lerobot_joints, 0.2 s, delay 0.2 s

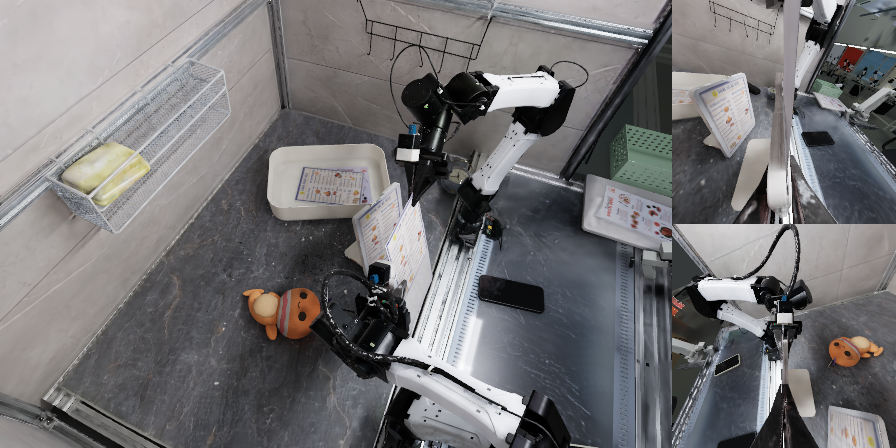R joints 46 68 80 -48 -42 -8, 138 -4 368, -6 90 -44, 96 -7 -28, 0. L joints -12 51 37 -54 77 51, 111 111 239, -12 -97 -20, -96 6 28, 14. Camera 75 510 955, 24 -55 -80, -92 -40 0
{"right_j1.pos": 45.9, "right_j2.pos": 68.5, "right_j3.pos": 80.0, "right_j4.pos": -48.0, "right_j5.pos": -41.9, "right_j6.pos": -8.2, "right_grip.pos": 1, "left_j1.pos": -11.6, "left_j2.pos": 50.9, "left_j3.pos": 37.1, "left_j4.pos": -54.2, "left_j5.pos": 76.8, "left_j6.pos": 50.6, "left_grip.pos": 15}

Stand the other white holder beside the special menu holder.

{"right_j1.pos": 47.7, "right_j2.pos": 63.1, "right_j3.pos": 67.8, "right_j4.pos": -38.0, "right_j5.pos": -40.2, "right_j6.pos": -6.3, "right_grip.pos": 0, "left_j1.pos": -11.6, "left_j2.pos": 50.9, "left_j3.pos": 37.1, "left_j4.pos": -54.2, "left_j5.pos": 76.8, "left_j6.pos": 50.5, "left_grip.pos": 0}
